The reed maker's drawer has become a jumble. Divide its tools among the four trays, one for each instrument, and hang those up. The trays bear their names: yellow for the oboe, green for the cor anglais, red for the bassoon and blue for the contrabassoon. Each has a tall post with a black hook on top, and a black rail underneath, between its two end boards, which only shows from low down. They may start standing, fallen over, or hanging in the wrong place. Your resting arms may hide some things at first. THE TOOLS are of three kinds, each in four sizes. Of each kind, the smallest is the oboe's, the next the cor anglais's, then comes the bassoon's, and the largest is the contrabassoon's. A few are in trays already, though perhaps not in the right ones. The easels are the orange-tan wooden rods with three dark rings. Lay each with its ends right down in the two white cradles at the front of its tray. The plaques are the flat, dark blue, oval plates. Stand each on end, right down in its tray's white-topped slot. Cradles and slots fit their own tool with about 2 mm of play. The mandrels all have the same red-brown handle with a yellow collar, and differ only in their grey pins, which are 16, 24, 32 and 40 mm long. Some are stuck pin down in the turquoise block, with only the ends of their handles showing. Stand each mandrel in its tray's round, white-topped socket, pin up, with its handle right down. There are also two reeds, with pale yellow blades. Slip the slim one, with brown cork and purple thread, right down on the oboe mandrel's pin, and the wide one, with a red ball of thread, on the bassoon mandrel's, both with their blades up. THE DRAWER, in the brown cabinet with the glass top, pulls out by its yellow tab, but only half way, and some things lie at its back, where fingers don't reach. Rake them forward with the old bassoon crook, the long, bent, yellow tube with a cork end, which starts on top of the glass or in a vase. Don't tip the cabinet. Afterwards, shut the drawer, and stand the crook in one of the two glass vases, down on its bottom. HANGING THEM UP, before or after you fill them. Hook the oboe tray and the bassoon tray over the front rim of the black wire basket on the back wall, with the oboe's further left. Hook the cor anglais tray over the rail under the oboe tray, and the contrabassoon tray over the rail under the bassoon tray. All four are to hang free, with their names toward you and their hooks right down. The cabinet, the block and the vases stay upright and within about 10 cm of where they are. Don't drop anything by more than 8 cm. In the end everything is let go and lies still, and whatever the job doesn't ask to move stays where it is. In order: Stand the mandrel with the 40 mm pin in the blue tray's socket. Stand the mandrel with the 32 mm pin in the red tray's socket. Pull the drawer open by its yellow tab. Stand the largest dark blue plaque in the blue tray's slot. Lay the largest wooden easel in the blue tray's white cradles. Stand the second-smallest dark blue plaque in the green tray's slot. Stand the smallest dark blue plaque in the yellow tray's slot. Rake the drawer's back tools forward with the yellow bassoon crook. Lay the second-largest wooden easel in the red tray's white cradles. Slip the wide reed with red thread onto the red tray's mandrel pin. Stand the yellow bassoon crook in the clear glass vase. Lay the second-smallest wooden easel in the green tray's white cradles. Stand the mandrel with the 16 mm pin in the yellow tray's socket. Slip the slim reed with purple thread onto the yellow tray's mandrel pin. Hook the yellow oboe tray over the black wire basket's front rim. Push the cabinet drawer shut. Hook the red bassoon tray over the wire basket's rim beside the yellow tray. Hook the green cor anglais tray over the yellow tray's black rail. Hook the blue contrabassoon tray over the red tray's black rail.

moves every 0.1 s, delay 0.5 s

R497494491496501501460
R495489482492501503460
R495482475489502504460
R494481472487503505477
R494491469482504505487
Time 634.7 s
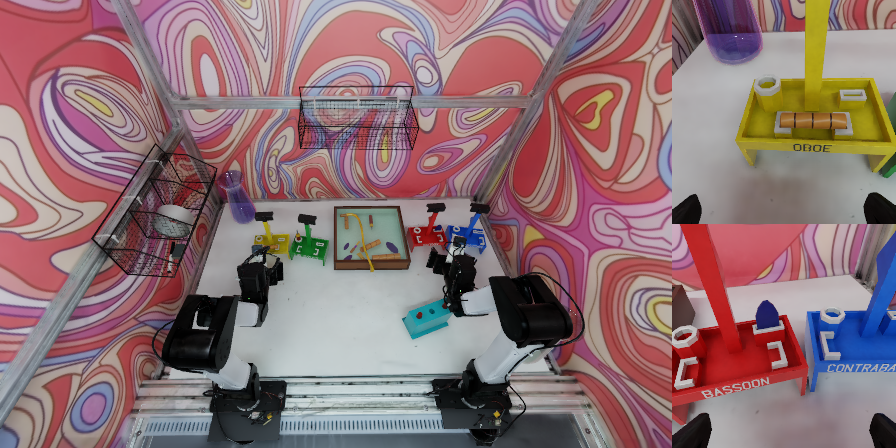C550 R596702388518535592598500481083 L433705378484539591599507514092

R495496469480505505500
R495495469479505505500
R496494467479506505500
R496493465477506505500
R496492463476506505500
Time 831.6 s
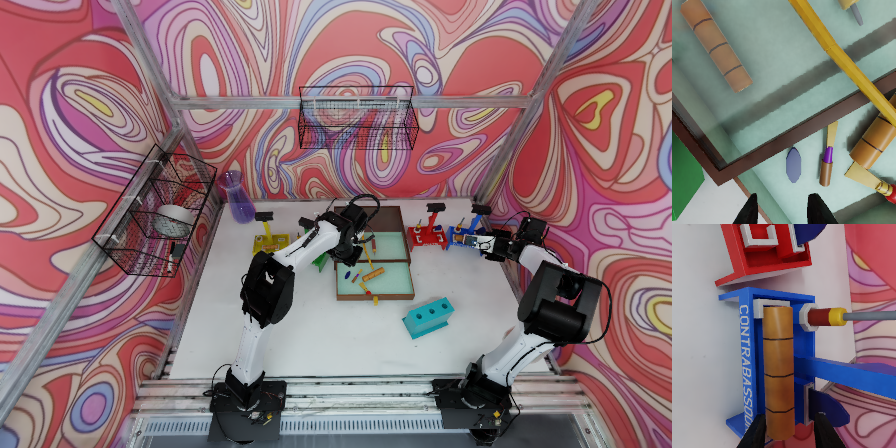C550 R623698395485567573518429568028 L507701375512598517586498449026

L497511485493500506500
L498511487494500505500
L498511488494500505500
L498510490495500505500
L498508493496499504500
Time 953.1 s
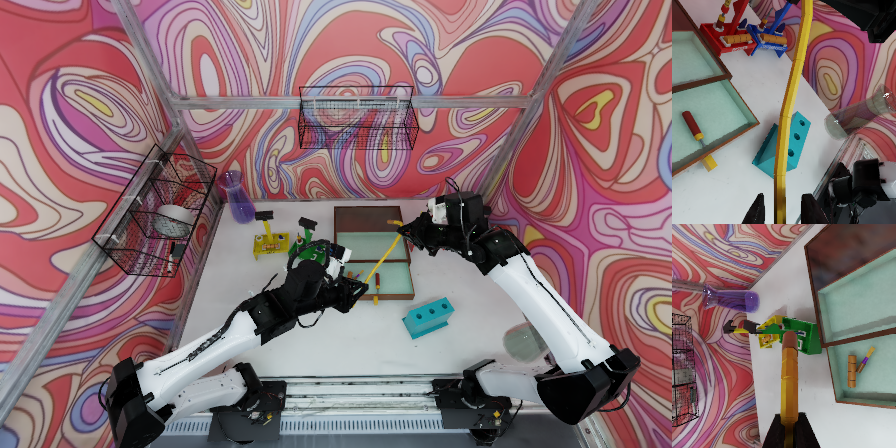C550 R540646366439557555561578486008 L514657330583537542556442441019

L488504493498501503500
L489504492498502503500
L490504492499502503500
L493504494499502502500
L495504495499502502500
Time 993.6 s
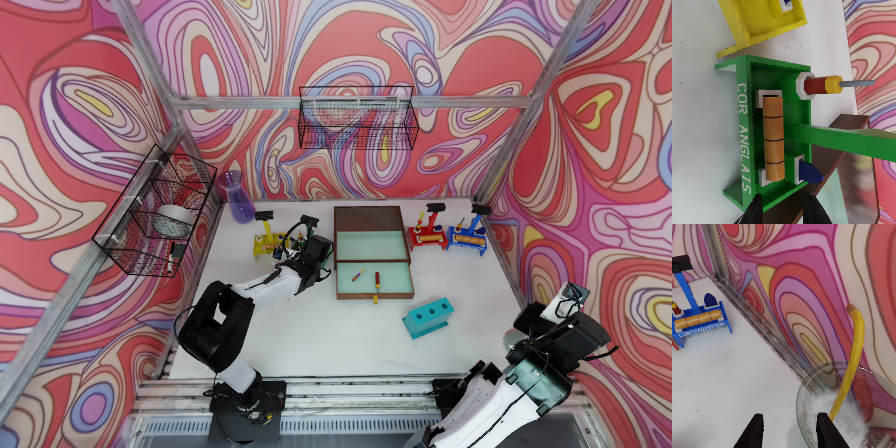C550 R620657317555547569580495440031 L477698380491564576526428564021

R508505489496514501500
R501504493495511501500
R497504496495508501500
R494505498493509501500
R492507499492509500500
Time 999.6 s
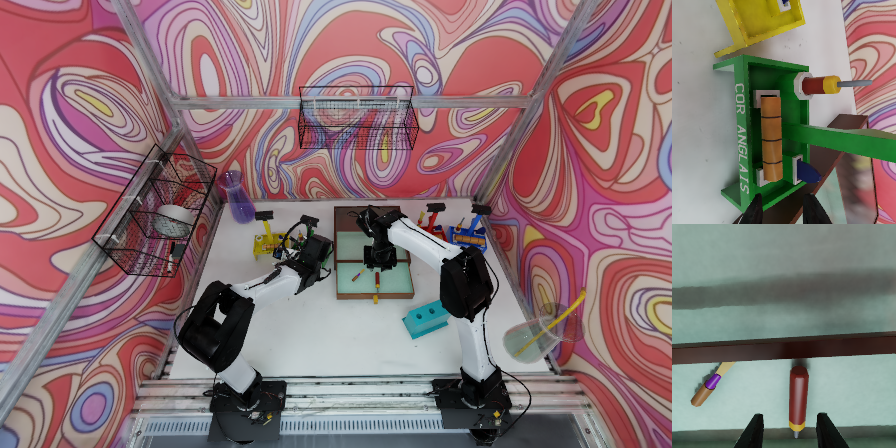C550 R533707370500600499600500493031 L477697380491564576526428564021

R502513502
R503517501
R503518502500501500500
R501516503
R500512503
R499511502
R499511501
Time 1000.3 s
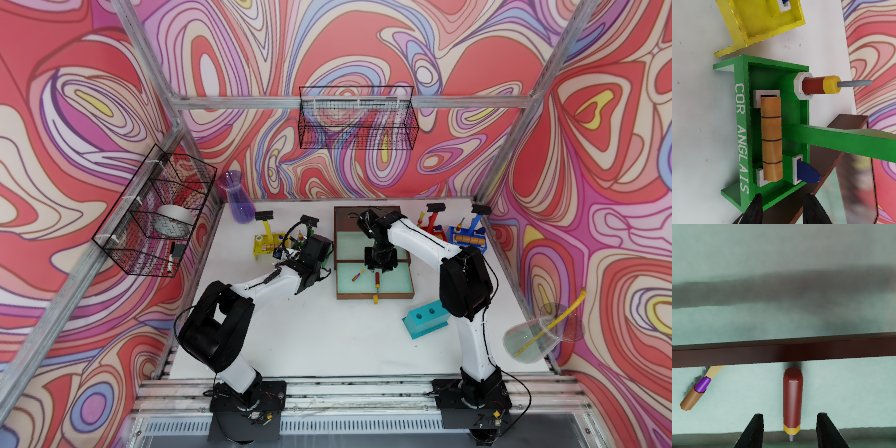C550 R534710369501600498600499493031 L477697380491564576526428564021

R500513500
R500515500
R500512500
R499508501
R499506500
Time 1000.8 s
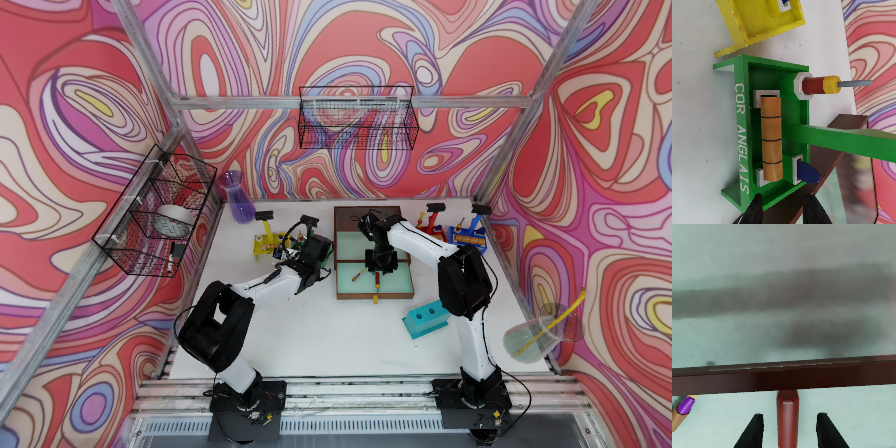C550 R535713370500600498600500492031 L477697380491564576526428564021

R500505500
R500505500
R500505499
R500504499
R500502500
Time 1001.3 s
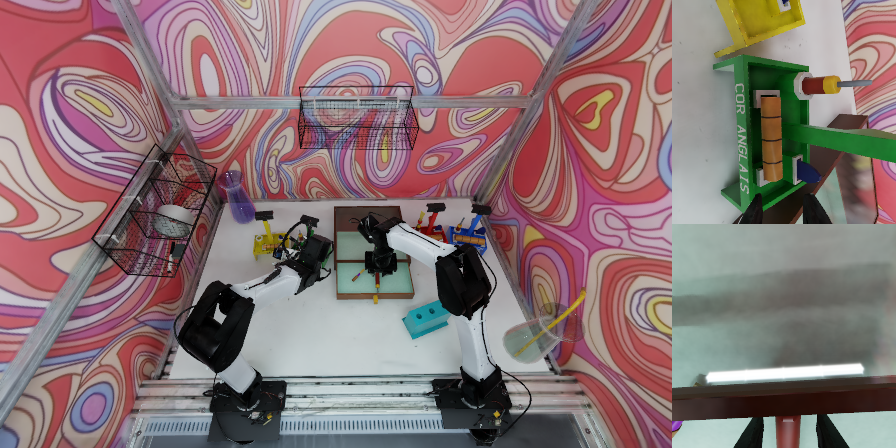C550 R535716370500600498600499492031 L477697380491564576526428564021

hold
hold
R500500500499500500478
R500500499499500500478
R500500500500500500490
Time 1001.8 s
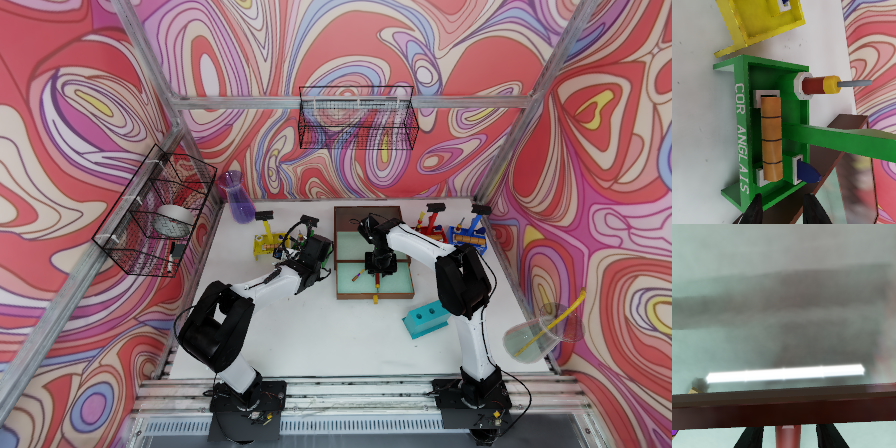C550 R535717370500600498600499492031 L477697380491564576526428564021

hold
hold
hold
R500499500500500500505
hold
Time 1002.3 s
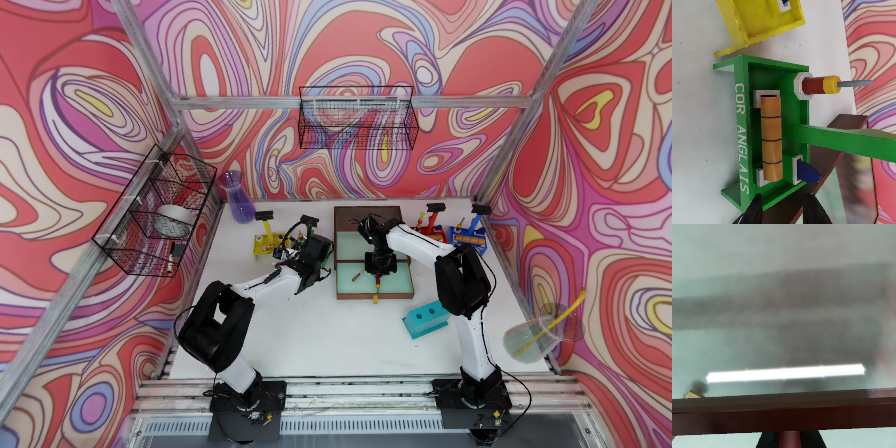C550 R535717370500600498600500492013 L477697380491564576526428564021

hold
hold
R500496500 L509491494503501502507
R500493500 L519482487506502504507
R499491501 L526473482509502505500
R499490501 L521474484508501504500
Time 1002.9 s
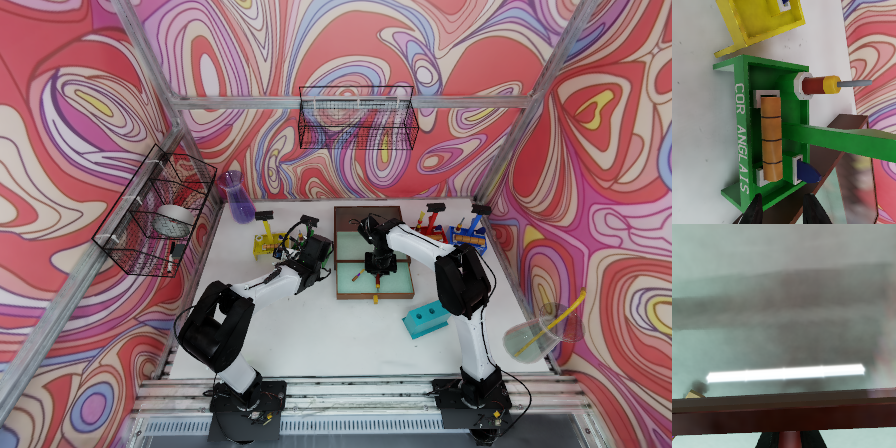C550 R535717370500600498600500492013 L477697380491564576526428564021

R499475501 L521462481511499505500
R500462499 L525454476513499506500
R494451501497506505500 L533448468516501509500
R490448501494511510500 L535445464517502510500
R490456499491515512500 L524450468517501511500
R493470495488516511500 L516455472517500512500
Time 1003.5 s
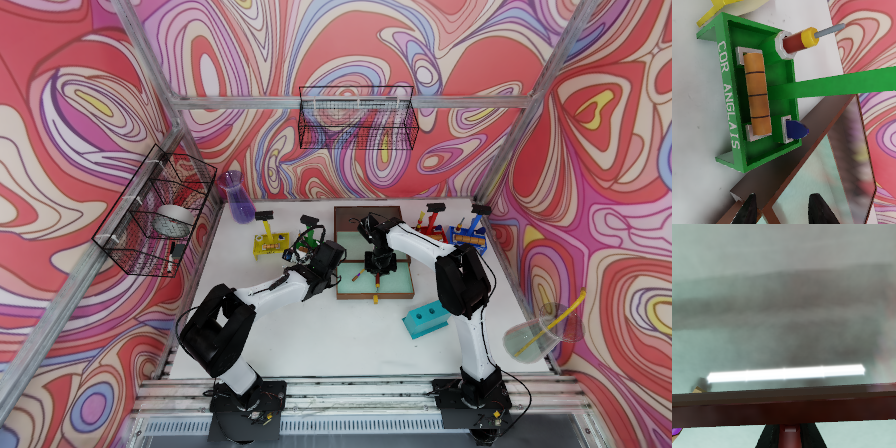C550 R534715370500600498600500492013 L486693376492559580533426558027

R495483491486514509500 L509462477515500512500
R493484492486516510500 L509464481517501513500
R492481496487517513500 L511463485519503513500
R492480499488520515500 L510466491521503512500
R492481500488520516500 L506473495520503512500
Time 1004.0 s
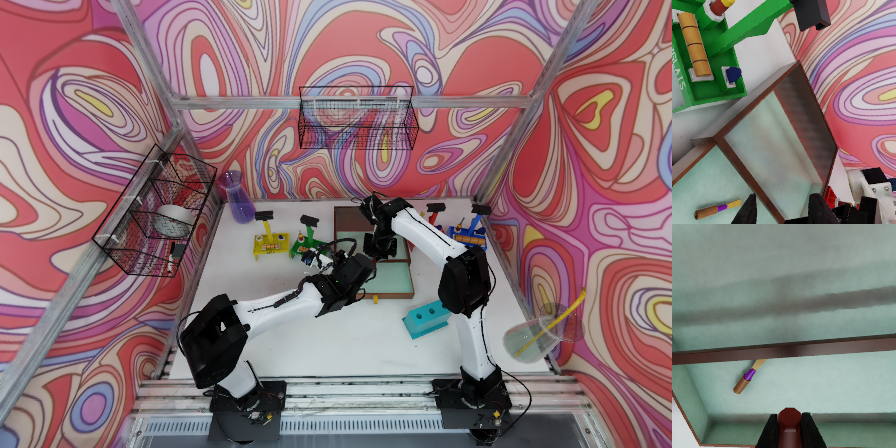C550 R530696375487599497597513479013 L503676363495541591548421538027

R492483500488521516500 L504477501519501511500
R490483501488521517500 L505478504518501509500
R490483502489521518500 L508481505517500508500
R490481502489521518500 L509486506516500508500
R490478502491521519500 L509487507516499508500
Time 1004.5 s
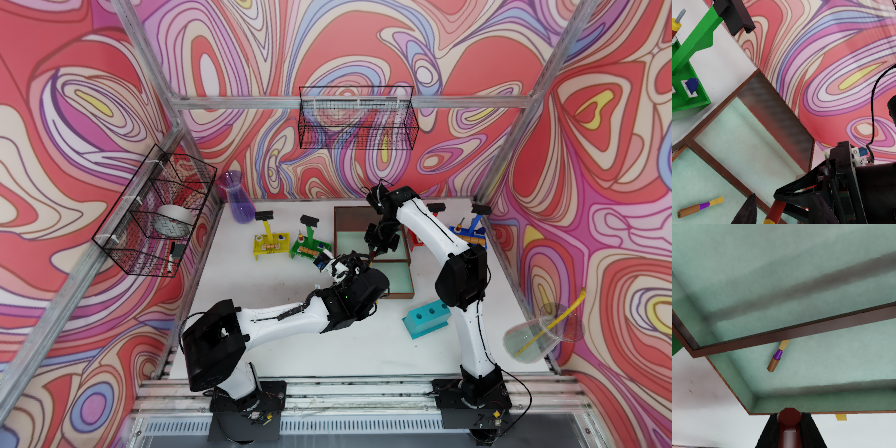C550 R528691376470595490587523457013 L509668360496521598562424518027

R489469502493521520500 L509486507516499507500
R488460502495521520500 L509485508516499507500
R487454503496522520500 L509483510517499506500
R486451503496521520500 L505483507513499504500
R487453501496520519500 L502482503510500501500
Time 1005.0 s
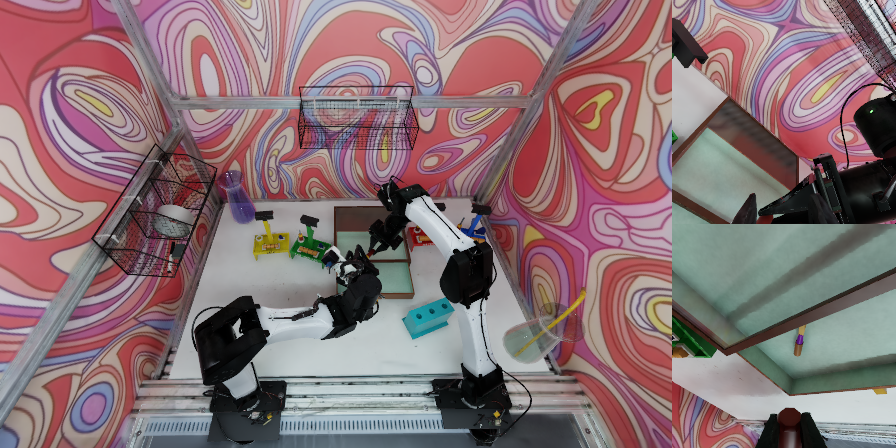C550 R527691377453587485570526434013 L513664363497503600570429504027

R489458501497516516500 L501482498507501499500
R490462500498513513500 L502487498504502498500
R491465501499510511500 L503492499503502499500
R492468499500508510500 L503496499
R493470498500506509500 L503497499
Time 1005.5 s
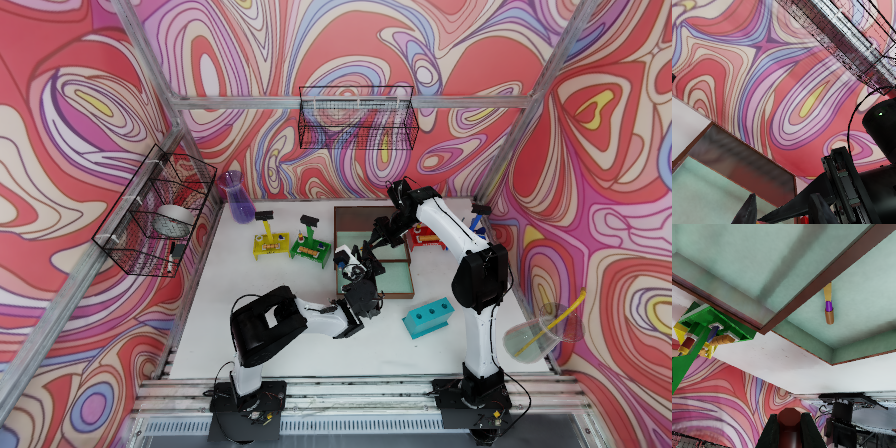C550 R524681377434575494542530414013 L515663367494488599576436497027

R494471496501505508500 L503499500
R494471496502505508500 L502500500
R494471496502505508500
R495471496502504508500
R495474497503502507500
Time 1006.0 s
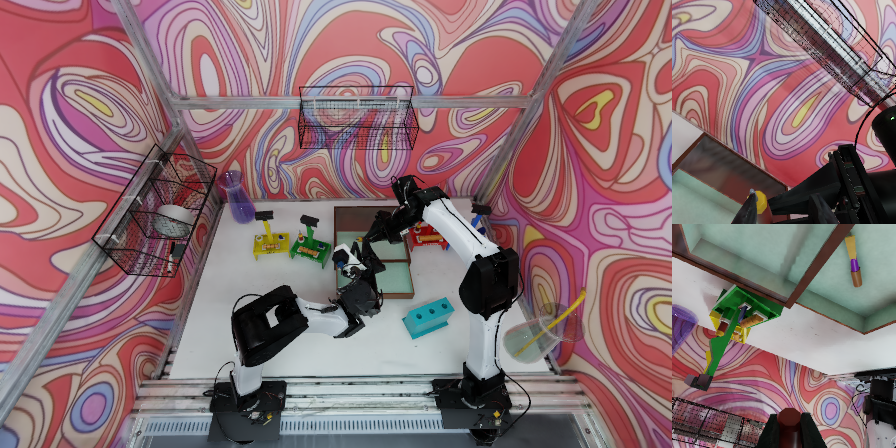C550 R521675378428569499528528408013 L515660367495485599575435494027

R496479497503501506500
R497481496504500505500
R497481496504500504500
R497480496504500504500
R498482497504499504500
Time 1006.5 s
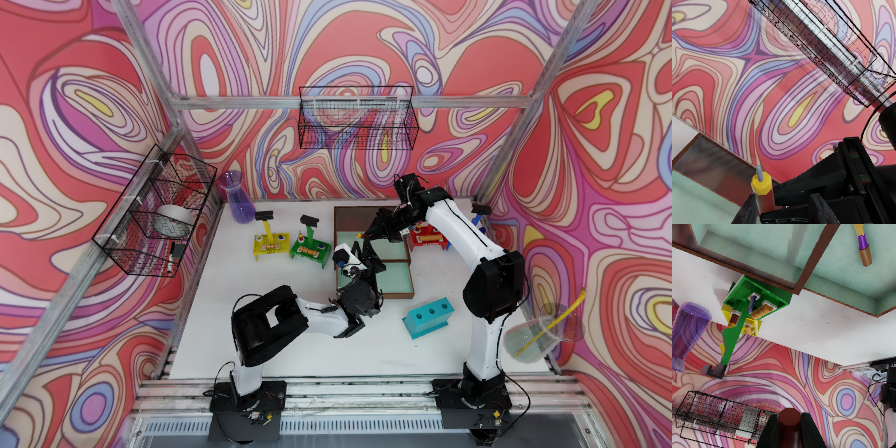C550 R521672378425566502522527406013 L516660367496484599575435493027

R499488498503499503500
R499496499
hold
R500503501
R500503501
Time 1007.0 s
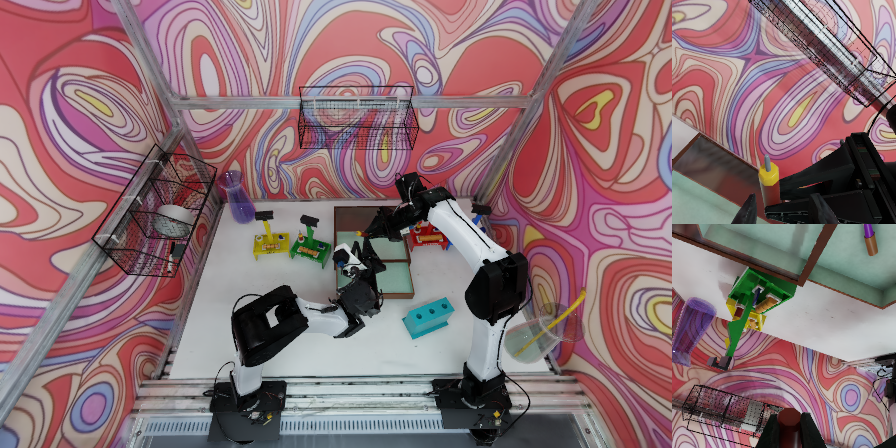C550 R520668378423563504520531407013 L516660367496484599575435493027

R500503501
R500503501
R500503500
R500503500
R500503500
R500503501
R500503501
R500503501 L500500507499501500500
R500503500 L500499513498502500500
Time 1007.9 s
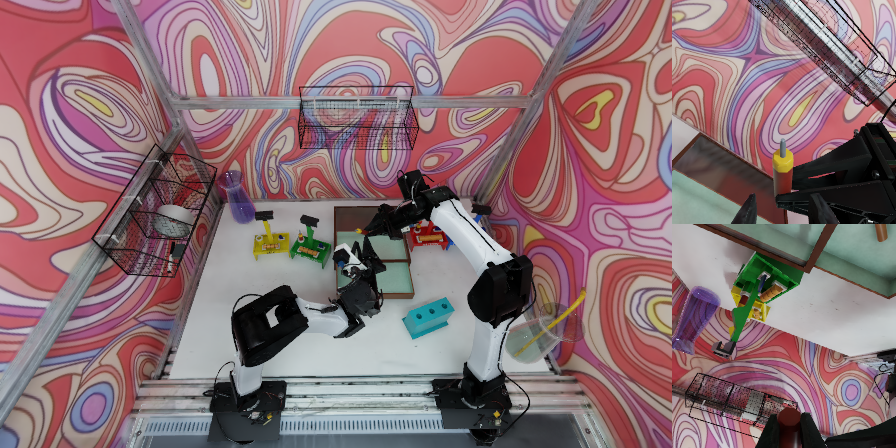C550 R520666377422562504520532407013 L516660367496484599576435493027

R500503500 L500497517497502500500
R500503501 L501493516498503499500
L503490512499503499500
L502489507500503498500
L501487506501502497500
L500486507501502497500
L499485508502501497500
L499485509502501497500
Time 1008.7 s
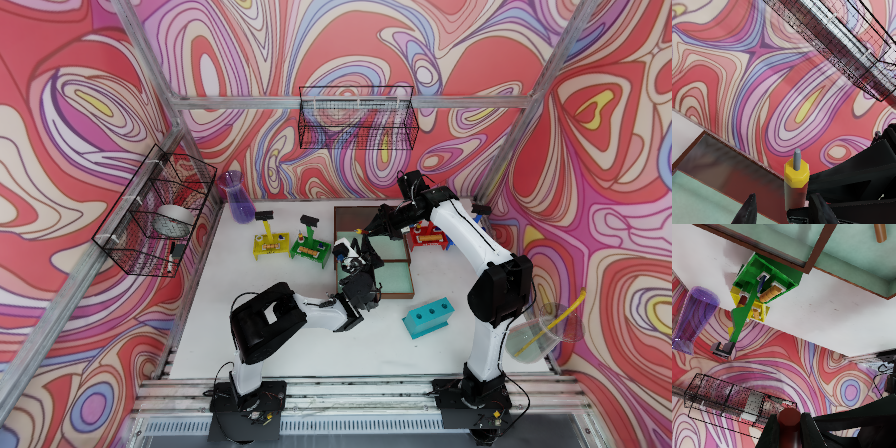C550 R520667377422563504520532407013 L516663372497489599577437495027

L499486506502501497500
L500488503502501497500
L500490501502501498500
L500490500502501498500
L500489500502501498500
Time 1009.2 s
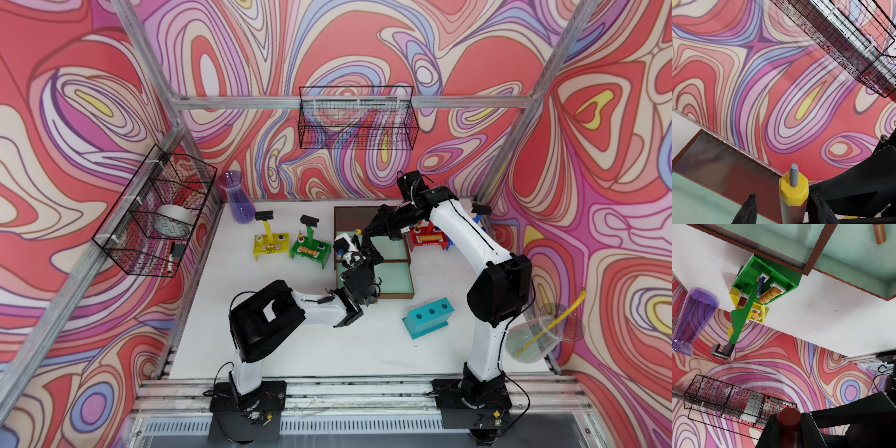C550 R520667377422563504520531407013 L516662375498490599577437495027

L500489500502501498500
L500490500502501498500
L500490500
L500491499
L500492499
L499494499
L498497499
hold
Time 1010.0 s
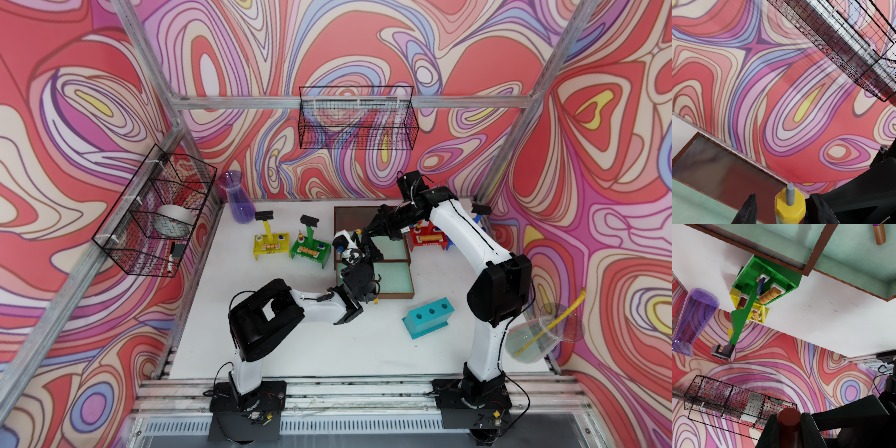C550 R520667378422563504520531407013 L516661376498489599577436494027

hold
hold
L499501500500499500481
L499501500500499500481
L500501500500499500490
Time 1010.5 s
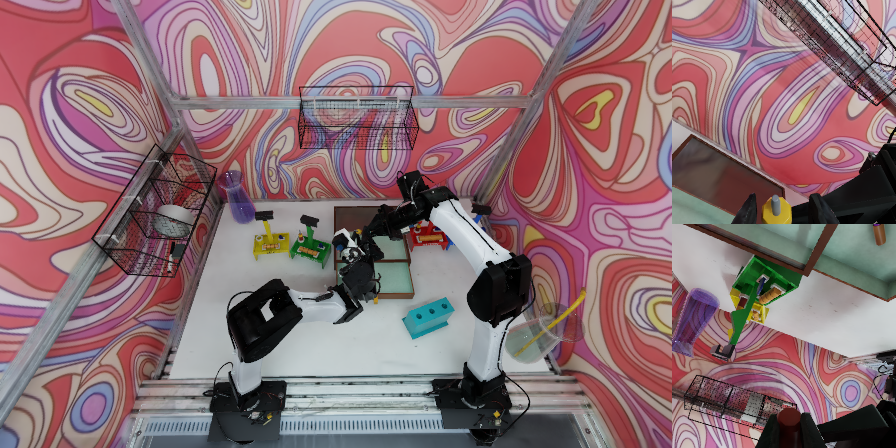C550 R520667378422563504520531407013 L516659376499488599576435493027

L502500499
hold
hold
L500500500500500499505
hold
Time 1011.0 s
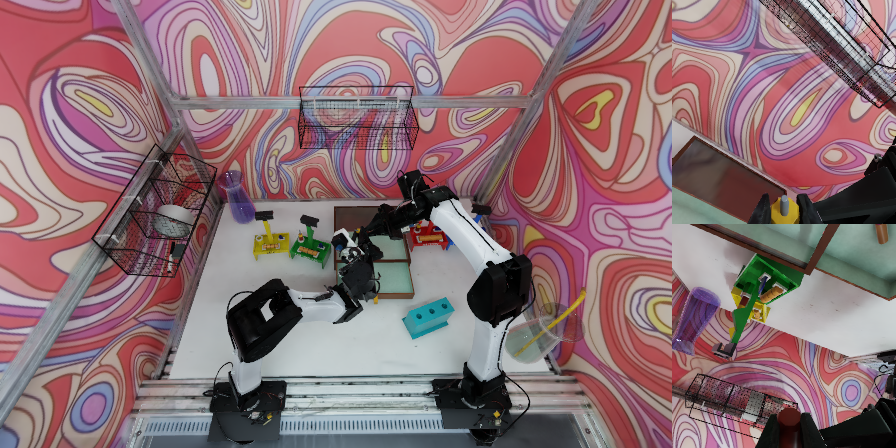C550 R520667378422562504520532407013 L515659376498488599576435494013

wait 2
R500501499500500499514
R500501499500500499514
R500501499500500499509
hold
L500502500
L500502500
R510493499 L500502500
R519486499
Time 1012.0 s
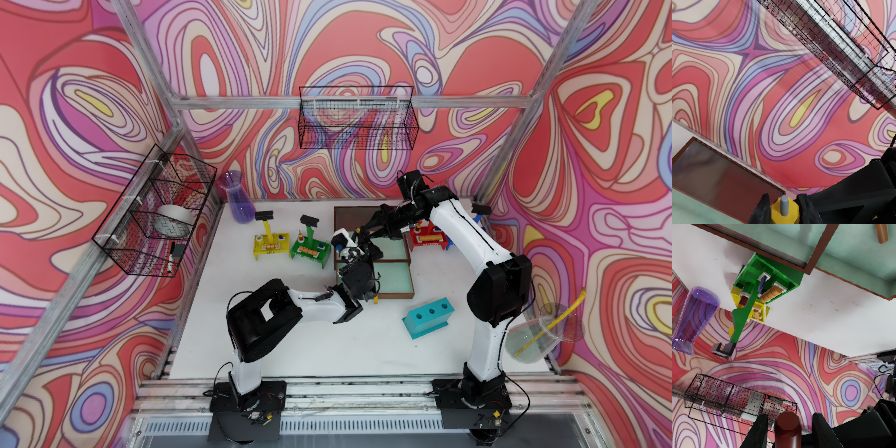C550 R520667378422563504520532407026 L515659376498487599575435493013

R526478499 L500502500
R530474499
R521483497 L500502500
R510492494497499502500 L500502500
R503498493497499502500
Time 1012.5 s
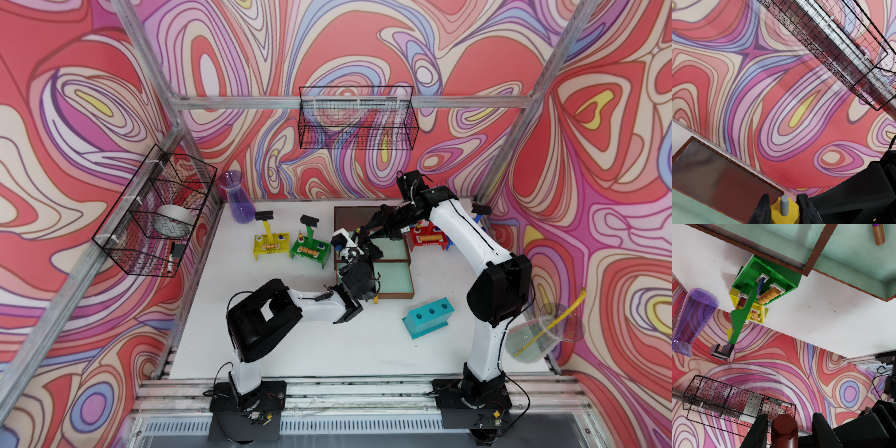C550 R521666377423564503522531407026 L515659376498487599575434493013

R500497495497499502500
R500497496498499502500
R500497497498499503500
R499496499
R499497499
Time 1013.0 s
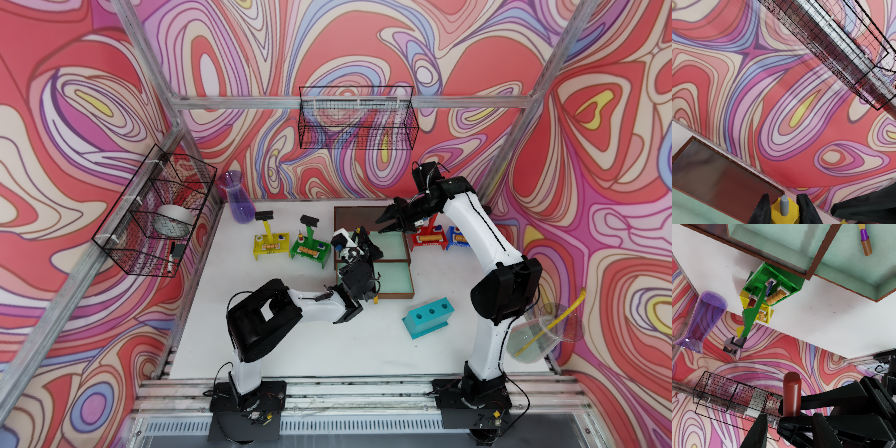C550 R529661378424565506520532408026 L515659376498488599575434493013

R499498500
hold
hold
hold
L487505505497500504500
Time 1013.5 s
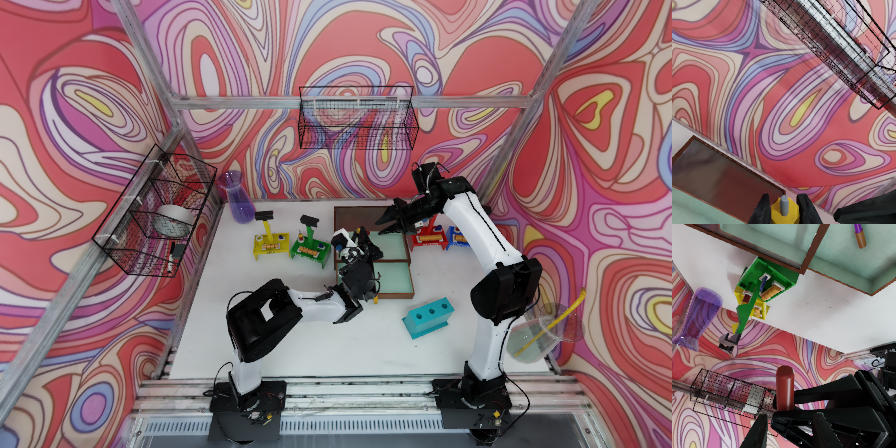C550 R528660377423563504521531407026 L515659376498488599575435494013

L474510510495501508500
L463514513493501511500
L457513513492502511500
L460515510492503512500
L464517508491505512500
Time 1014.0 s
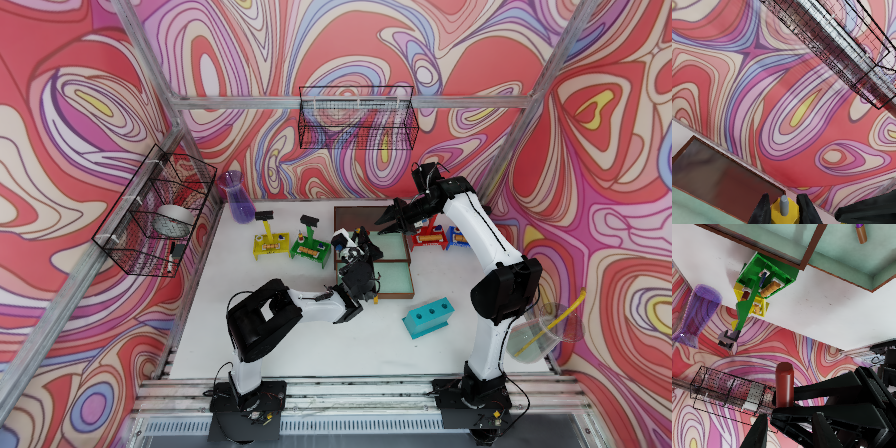C550 R528660376422563504521531407026 L514660377498489599577436495013

L464519507491505512500
L463519506491505513500
L463519504492505513500
L463517503492505514500
L463517502492505514500
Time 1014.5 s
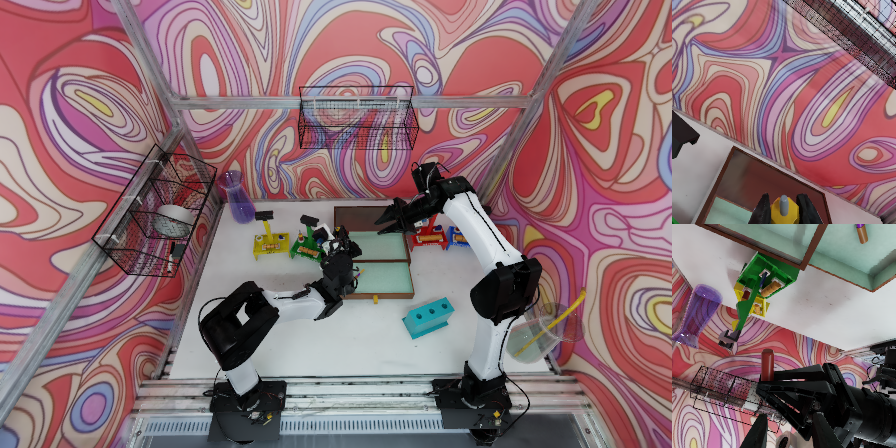C550 R528660377422563503521531407026 L497663381497497600584445501013

L463516502492505514500
L463516501492505513500
L463517502492505513500
L463517502492505513500
L463517503492505514500
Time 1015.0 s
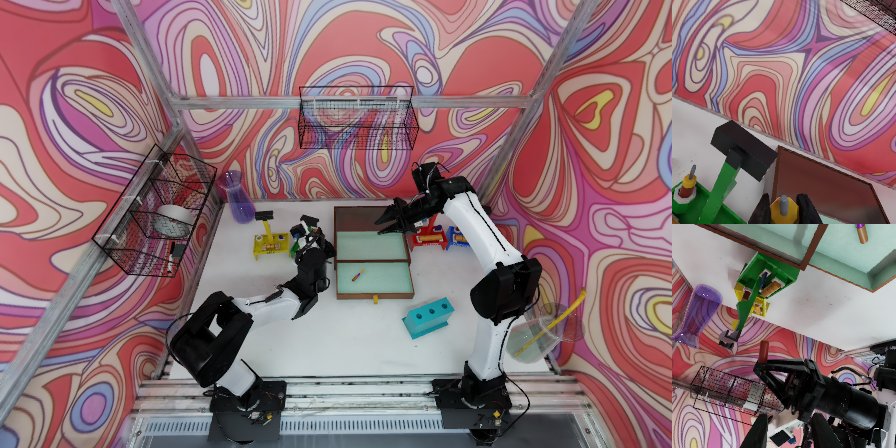C550 R528660377422563504521531407026 L479669383497507600590457506013

L464517503492505514500
L464516503492506513500
L465516505492506513500
L465515507492506513500
L471513507493506512500
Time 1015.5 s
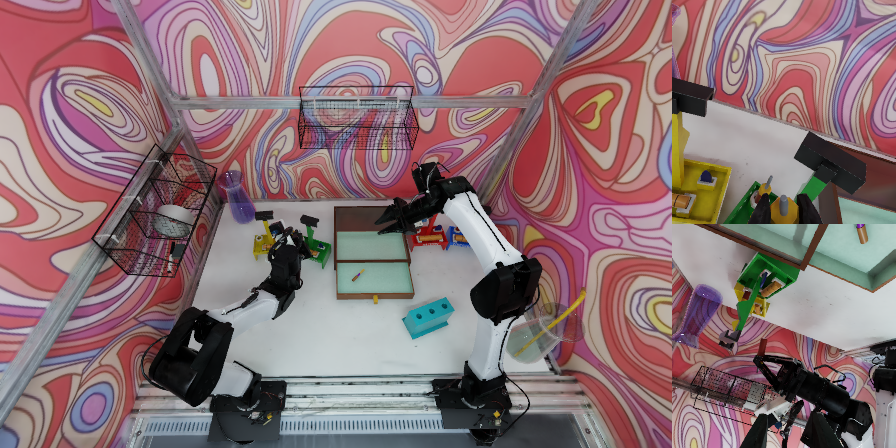C550 R528660377422563504521531407026 L459674385495517598595472510013

L472512511493506511500
L471510516494506511500
L478507516495506509500
L478508518495506509500
L478508521495506510500
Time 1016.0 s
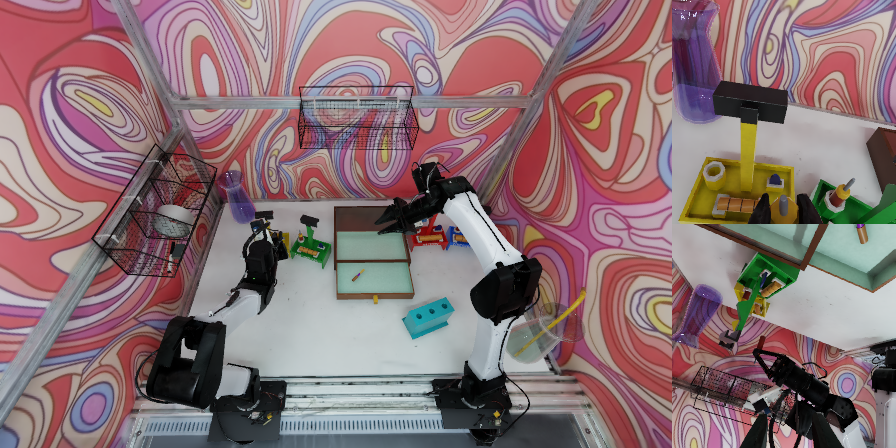C550 R528660377422563504521531407026 L443679387492526596598485512013

L483506518496505508500
L488507519496504506500
L493507520497504505500
L495504517498503503500
L495506517498503502500
